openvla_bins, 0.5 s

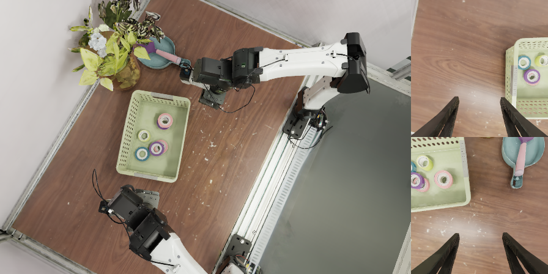R 5 -151 830, -36 3 93, 27 -95 14, 70. L -199 214 766, -37 8 93, 19 -97 16, 69. Camera 942, 0 -16 -99

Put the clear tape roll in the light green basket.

128 128 128 128 128 128 183 128 128 128 128 128 128 184
